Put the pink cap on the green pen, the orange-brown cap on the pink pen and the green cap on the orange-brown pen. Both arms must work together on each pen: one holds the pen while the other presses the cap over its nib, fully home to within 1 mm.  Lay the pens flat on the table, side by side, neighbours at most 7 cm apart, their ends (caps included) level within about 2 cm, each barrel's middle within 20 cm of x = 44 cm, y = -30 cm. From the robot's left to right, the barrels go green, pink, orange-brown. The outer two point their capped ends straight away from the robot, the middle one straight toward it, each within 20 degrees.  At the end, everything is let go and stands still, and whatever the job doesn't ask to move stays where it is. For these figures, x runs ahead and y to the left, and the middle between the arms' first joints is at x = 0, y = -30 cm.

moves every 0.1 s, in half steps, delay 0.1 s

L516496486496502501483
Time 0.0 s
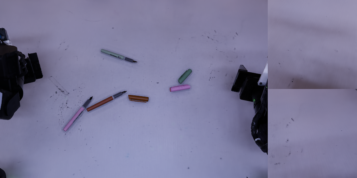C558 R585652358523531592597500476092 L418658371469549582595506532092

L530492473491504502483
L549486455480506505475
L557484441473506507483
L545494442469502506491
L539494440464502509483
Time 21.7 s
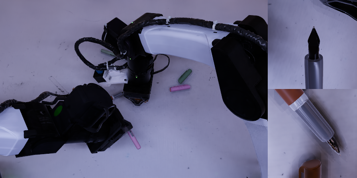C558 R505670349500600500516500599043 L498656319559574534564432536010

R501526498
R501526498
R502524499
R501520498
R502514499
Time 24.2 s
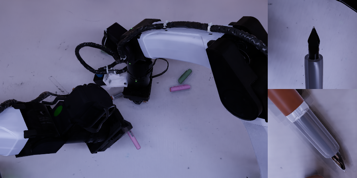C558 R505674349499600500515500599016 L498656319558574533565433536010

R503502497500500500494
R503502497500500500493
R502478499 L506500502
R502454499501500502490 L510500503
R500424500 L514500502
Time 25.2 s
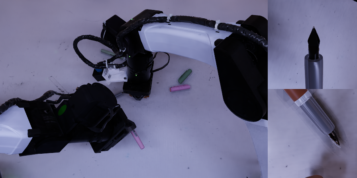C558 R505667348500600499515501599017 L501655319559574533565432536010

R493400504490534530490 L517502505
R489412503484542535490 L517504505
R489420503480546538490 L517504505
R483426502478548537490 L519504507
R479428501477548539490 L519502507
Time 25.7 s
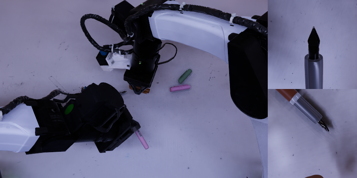C558 R505661349489599492534512593017 L503655319558574533565433536010

R474428503475548539490 L521502508
R472430505475546539490 L521502506
R471434507473546538490 L521502506
R468438510471546538490 L521500508
R468446510468544535490 L520500510
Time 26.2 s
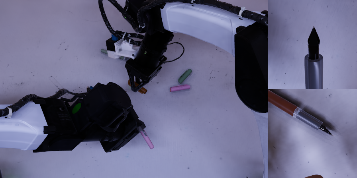C558 R503658349471594481555533577017 L506655319558575533565433536010

R468452510466544534490 L520502510
R468460510463542531490 L520504510
R468468510461542531490 L518504509
R466474510462536527490 L522504512
R464474509466532526490 L525502515
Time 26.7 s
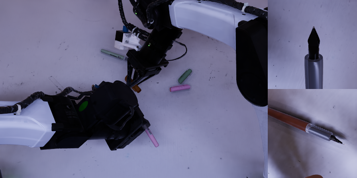C558 R500657350453584472566555552017 L509655320558575533565433536010

R470474502476522520490 L522504518
R476472498487514517490 L517504521
R484470498494508515490 L510504517
R491470494497506512490 L506506516
R493466494499506512490 L501508521
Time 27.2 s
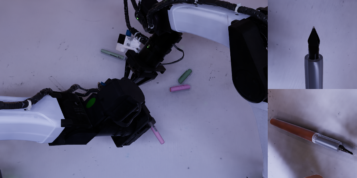C558 R497660350446577467568563537017 L512655322558574533565433536010

R495462497501504511490 L501508521
R495454497503504511490 L500508523
R493448496505502514490 L501506521
R493446496505502514490 L504506518
R492442500507502514490 L505506514
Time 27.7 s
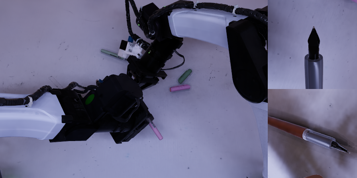C558 R498663347446577465569564534017 L511655325557574534564433537010

R488436505508502515490 L506506508
R488436505508502515490 L506504508
R488438505507502514490 L504504507
R489440503507502514490 L504504507
R491446504505502512490 L503504505
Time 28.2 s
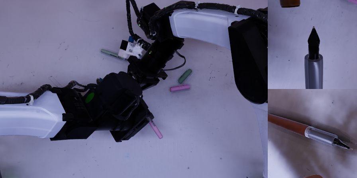C558 R498661347445576466568564535017 L511655325558574534565433537010

R493462502504502509490 L503502503
R498484501
hold
R501504502
R501504502
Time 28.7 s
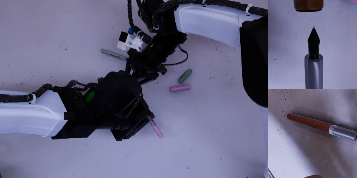C558 R497655347441574468565567536017 L512656326559574533565433536010

R501504502
R501504502
R501504502
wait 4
R502502499
R505502495
R508500494
R511500490
R511500490
R508498492
R507494498
R505492497
R505492497
R505492497
R504492499
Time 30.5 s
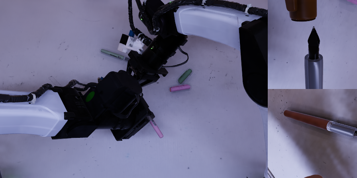C558 R497656346441574467566567535017 L512655326559574533565433535010

R504492501
R502496501
hold
hold
hold
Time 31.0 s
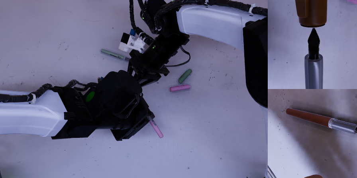C558 R498655346441574468565567535017 L512656326559574533565433535010

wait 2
R500500500
R502500499
R503500495
R504500493
R506498491
R507498489
R509500484
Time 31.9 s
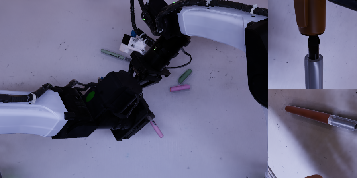C558 R499655345441574468565567536017 L512655326559574533565433536010

R511500480
R513500476
R515500475
R516502471
R518502470 L498504499
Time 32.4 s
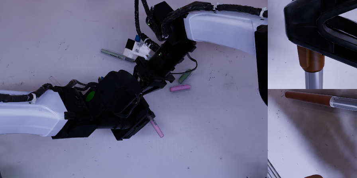C558 R501655340441574468565568535017 L512655326559574533564432536010

R511502480 L496504499
R511502482 L496504499
R510502486 L496504499
R510502484 L496504499
R510502486 L496504499
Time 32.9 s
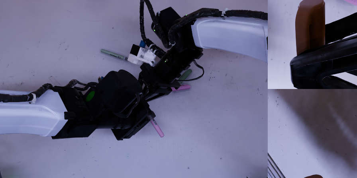C558 R504655336440573468564568535017 L512655326559573533564432535010

R511504480 L496504499
R512504478 L496504499
R515502475497498495490 L496504501
R515502473497496495490 L495504505
R515502473497496495490 L495504505
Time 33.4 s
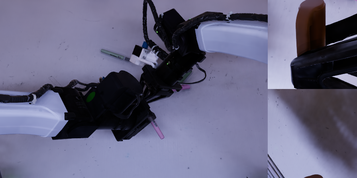C558 R505655335439573471565568535016 L512655325560574532565432534010

R513502476497494495490 L495504505
R512502478496494493490 L494504507
R512502478496494493490 L492504506
R512502478496494493490 L495504505
R512502478496494493490 L495504505
R512502478495494495490 L493504504
R512504478495494495490 L493504504
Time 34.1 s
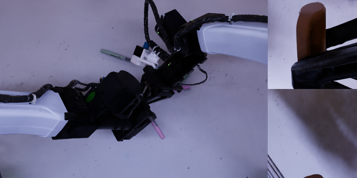C558 R505654335438574472565568535016 L513655325560573532565432534010

R510504478495494495490 L493506504
R510504478495494495490 L493506504
R510504478495494495490 L493506504
R510504478495494495490 L493506504
R510504478493494494490 L491506504
R510506478493494494490 L491506504
R507506483493494494490 L491506504
R503504488493496494490 L491506504
R502504494493496494490 L491506504
R498506499493496496490 L491508504
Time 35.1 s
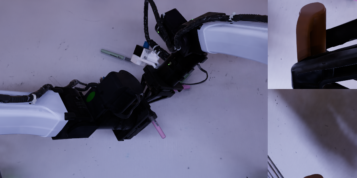C558 R505654335439574472565567536016 L513655325561572532564431534010

R493506504493496496490 L489508503
R491508502492496498490 L487512501500498506491
R494508500492498498490 L488512499500500506523
R497510497492500498490 L491510495498502506523
R497510497490500497490 L493510494498502506518
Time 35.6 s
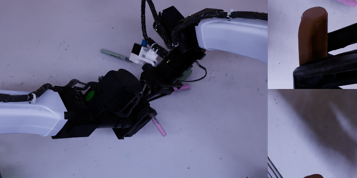C558 R505654335441575471565566538017 L512655327559573535563432537023

R493508504492504500490 L510498486500508500500
R493508504492504500490 L510498486501508498500
R493508504494504500490 L509498488501508498500
R495506505494504500490 L511496489501508498500
R497504505 L511496489501508498500
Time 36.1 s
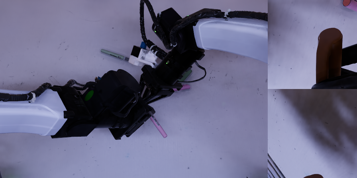C558 R505654334442575468565566537017 L510656327557575535564434538033

R496502507 L513494491501506496500
R496500507 L512492495501506496500
R495498509 L512492495501506496500
R495498509 L511492497501506496500
R495498509 L511492497501504496500
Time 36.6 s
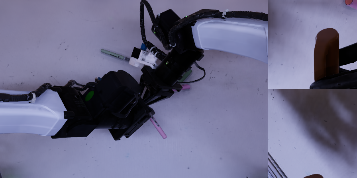C558 R505655334442575467566567534017 L510657327556575534565434537033

R494498507 L511492497
R495498505 L511492499
R497500503 L508492502
L507492504
L507492504
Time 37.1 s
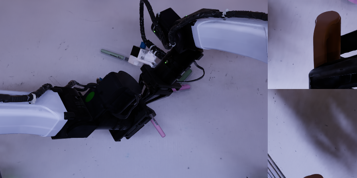C558 R505655335441575468566567535017 L511657326557575533566434536033

L505492505
L505492505
L505494505
L505494503
L503494503
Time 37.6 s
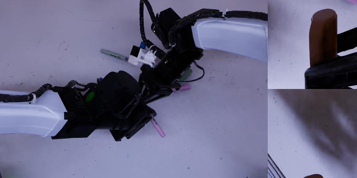C558 R504655335441574468565567535017 L511656326558575533565433536033

L501496502
L501496502
L501496502
L501496502
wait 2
R500500500504496499490
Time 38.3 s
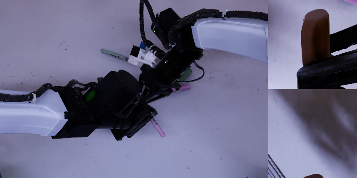C558 R504655335441574468565567536017 L511656326558574533565433536033

R499502502509492498490
R501502504519480499490
R502502509528470497490
R502504509535462495490 L489486493
R505506505537456491490 L478474488
R507510504538454489490 L457462482501504502500
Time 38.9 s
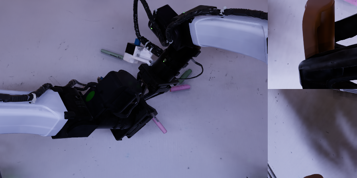C558 R504654337444577469558563551017 L511655326558574533565433536033

R511512505539452488490 L439460480502506507500
R513512506537450487490 L421482477506518522500
R513510506537450487490 L404512481507526537500
R514510504535448486490 L395536482508534548505
R515510504533448486490 L391542481509540550505
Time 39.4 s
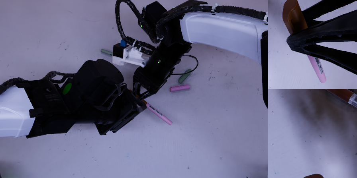C558 R503655338454584472541548578017 L503645325559573534569433527033

R515510504531448484490 L392542477509546550505
R515510504531446484490 L395542476508550548500
R515510504529446483490 L395544474506552547500
R515510504527444484490 L395546474504554547500
R517510505525444484490 L396546472502554546500
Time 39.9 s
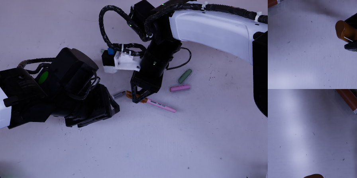C558 R503655339466591476515531594017 L486648326546584529587451503039

R518512503525444484490 L398544471503556544500
R518510501524444481490 L402542470501558542500
R518510501522444481490 L407538469499558541500
R518508503520442480490 L415536469495558540500
R520510503520442480490 L424532467494560538500
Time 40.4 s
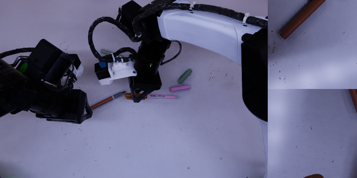C558 R503657340478595479484518597017 L469652326533592523593473476039

R520510501518442480490 L435526470493560535500
R521508499516442479490 L445520475493560533500
R520508501514442479490 L454514479493558533500
R522508502513440476490 L457510482494558531500
R523508500511440476490 L459510483491556533500
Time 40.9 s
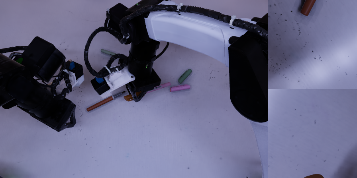C558 R503658342490598483453510588017 L460655324521597512583489445039

R525508498509440475490 L457510484491554533500
R526506497507440475490 L457510482489554532500
R525506498507440475490 L457510482487554532500
R525506498505440472490 L457508482486546527500
R528506497503440472490 L457508482487538524500
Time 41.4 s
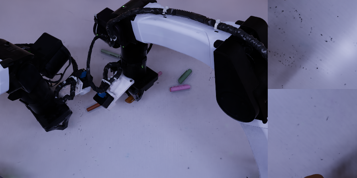C558 R503659343503599487427511567017 L456656325508600506562499421039

R528504497501440471490 L464506480490524516500
R530504498499440471490 L472504480489514511500
R530502498499440471490 L480504482490508508500
R530502496498442470490 L482504483490504508500
R530510496497452472490 L484502483492502506500
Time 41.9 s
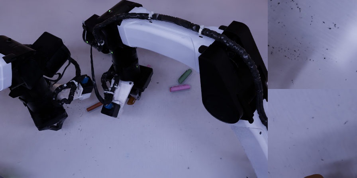C558 R503661344515598492409517539017 L453657325503600503551501414039

R529516499497462474490 L484502483492500506500
R529524499497474479490 L488502484493498504500
R527528499499484481490 L490502489495498505500
R523526498502490484490 L494500492
R523528498502492486490 L497500497
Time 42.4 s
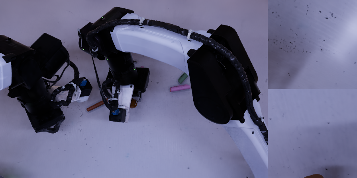C558 R503665344522597493405523522017 L451657323500600500550500414039

R521530497502494486490
R519528497501494488490
R519522497501496488490
R519520497501496488490
R519522497501496488490
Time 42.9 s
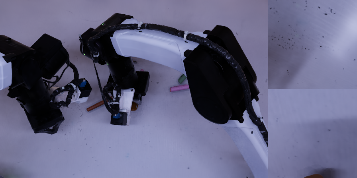C558 R503669344522597493405523521017 L451657322500600499550500414039

R522520495502496486490
R522522494502496486490
R522522495502496486490
R522518495502496486490
R522514495501496488490
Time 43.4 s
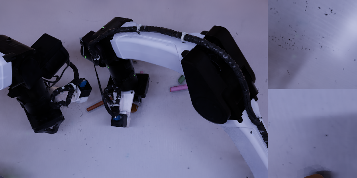C558 R503671344522597494405523521017 L451657322500600499550500414039

R522510495501496488490
R522508494502496486490
R522504495501496488490
R522504495502496486490
R520504495499498487490
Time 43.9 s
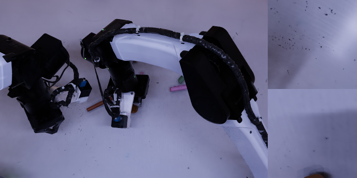C558 R504672344523597494405524520017 L451657322500600499550500414039

R516502494501498490490
R512502493498498493490
R508500494
R507500496
R505500497
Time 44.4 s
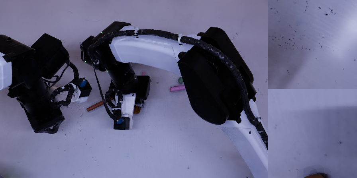C558 R506673344528596495406528519017 L451657322500600499551500414039

hold
hold
hold
hold
R500500500500502500526
R499500502500502500526
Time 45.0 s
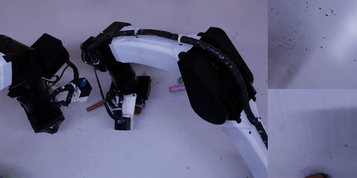C558 R506673343529596495406529519019 L451657322500600500551500414039

R498500499499502502519
R482506506502502509500
R482508506504502509500
R482506506504502509500
R481482507504502509500
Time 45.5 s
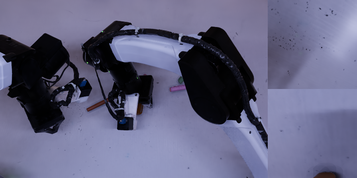C558 R508672343532595494407533518041 L451657322500600500551500414039

R481458507505502512500
R481430507507502512500
R488402505508500510500
R509384513506508508500 L514500510
R529376516504514507500 L526500519
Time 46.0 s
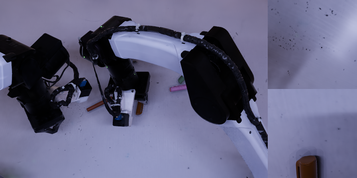C558 R505668345526596496406526519041 L451657323500600500551500414039

R556398530504524509500 L536500526
R577424543504534509500 L540500527
R574448540504532507500 L533500523
R572464540504532509494 L533500523
R566470540507532512494 L535500524
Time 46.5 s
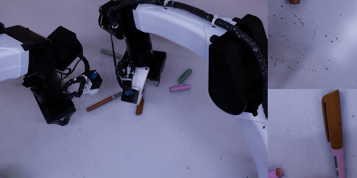C558 R514658354519598494409520535040 L457657328500600499551500414039

R551468532509528513500 L532500519
R552464537511530513500 L536500522
R556464540513532514500 L539500525
R557466536511530513500 L546500531
R557468534511530513500 L548500531
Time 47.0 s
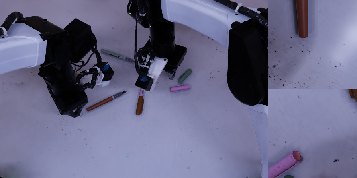C558 R525659361512599493416514552036 L464657334500600500551500414039

R549468527511524511500 L543500526
R540468521511522511500 L539500523
R533468517510518509500 L533502517498500499500
R529466516510516509500 L527502514
R526468513509514506500 L523504508
